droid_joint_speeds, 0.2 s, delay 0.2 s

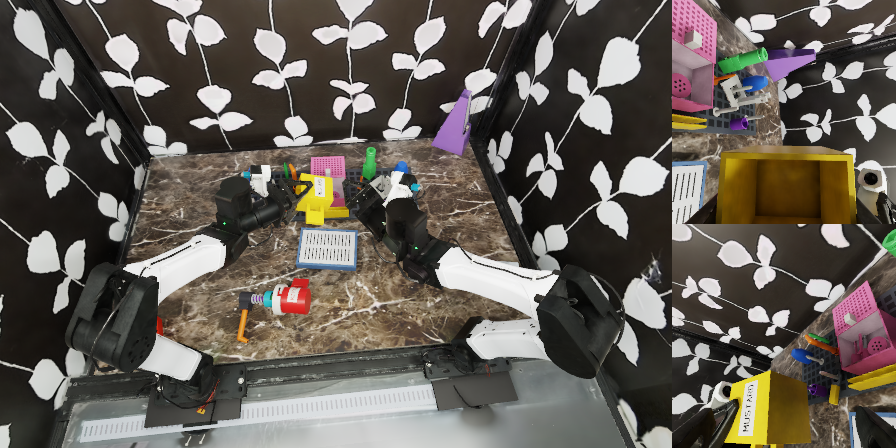R joints 38 69 35 24 15 66, 332 -79 244, 89 42 -17, 5 -47 -88, 90. L joints -26 85 46 25 29 -67, 363 41 223, 55 -80 -22, -9 -32 94, 64. Camera -160 3 880, 55 -4 -84, -9 -100 -1

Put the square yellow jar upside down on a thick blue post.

[0.23, 0.14, -0.03, 0.42, 0.20, 0.11, 0.00, 0.04, 0.15, -0.08, 0.57, 0.04, -0.39, 0.75]
